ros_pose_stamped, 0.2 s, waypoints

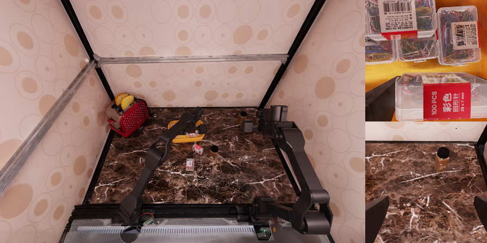R 350 -312 284, 76 -2 -65, -1 -100 1, 86. L 461 -6 57, 32 -9 -94, -1 -100 9, 66. Camera -124 55 876, 64 0 -77, -1 -100 -1
right_pose: {position: {x: 0.3498, y: -0.3121, z: 0.2845}, orientation: {x: 0.909, y: -0.003, z: 0.416, w: 0.009}}
right_gripper: {position: 0.0858}
left_pose: {position: {x: 0.4610, y: -0.0059, z: 0.0573}, orientation: {x: 0.986, y: 0.000, z: 0.161, w: 0.045}}
left_gripper: {position: 0.0660}

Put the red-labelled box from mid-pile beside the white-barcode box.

right_pose: {position: {x: 0.3497, y: -0.3121, z: 0.2846}, orientation: {x: 0.909, y: -0.003, z: 0.417, w: 0.009}}
left_pose: {position: {x: 0.4574, y: -0.0049, z: 0.0733}, orientation: {x: 0.985, y: -0.001, z: 0.168, w: 0.045}}
left_gripper: {position: 0.0530}
